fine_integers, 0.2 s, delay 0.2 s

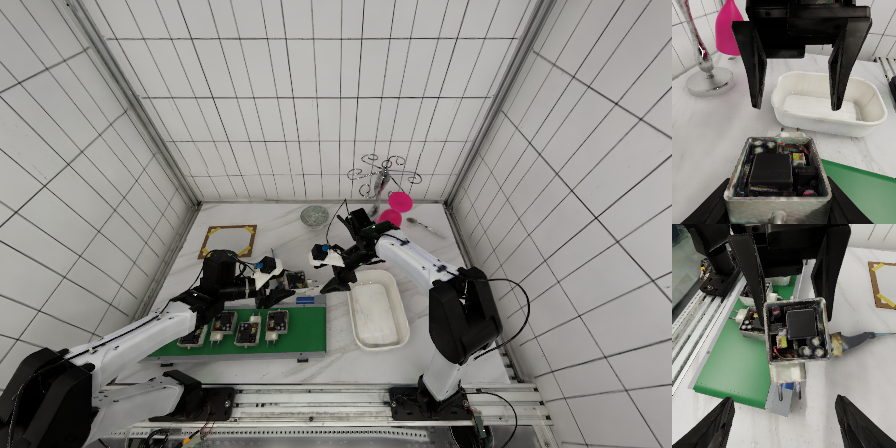R 278 -24 175, -20 78 -59, 97 23 -3, 77. L 264 71 168, 29 -88 -38, -95 -31 -1, 59. Camera -54 -65 800, 65 0 -76, 0 -100 0
27753,-2375,17468,-14443,-17841,-6929,7732,26364,7081,16781,17618,-12886,11923,5864

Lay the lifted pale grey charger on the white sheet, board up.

25843,-8975,19063,-15910,-17605,-7212,7758,29596,12553,15929,18933,-11690,12489,4496
